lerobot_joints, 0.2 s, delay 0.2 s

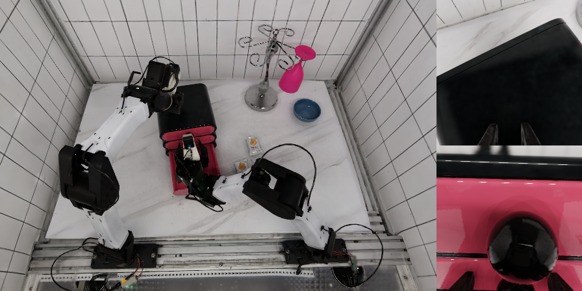R joints 63 127 67 42 52 14, 353 105 100, 97 18 -18, 18 -98 1, 65. L joints -18 104 93 -39 -1 -1, 469 150 201, 60 -19 -78, -31 -95 0, 22. Camera -109 22 884, 50 -2 -86, -3 -100 1
{"right_j1.pos": 62.9, "right_j2.pos": 127.0, "right_j3.pos": 67.1, "right_j4.pos": 42.3, "right_j5.pos": 51.7, "right_j6.pos": 13.6, "right_grip.pos": 70, "left_j1.pos": -18.3, "left_j2.pos": 104.3, "left_j3.pos": 93.2, "left_j4.pos": -39.3, "left_j5.pos": -0.7, "left_j6.pos": -0.7, "left_grip.pos": 24}

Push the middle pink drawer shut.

{"right_j1.pos": 66.7, "right_j2.pos": 115.5, "right_j3.pos": 60.6, "right_j4.pos": 21.4, "right_j5.pos": 51.6, "right_j6.pos": 26.5, "right_grip.pos": 72, "left_j1.pos": -18.4, "left_j2.pos": 105.9, "left_j3.pos": 92.2, "left_j4.pos": -40.3, "left_j5.pos": -0.3, "left_j6.pos": -0.5, "left_grip.pos": 23}
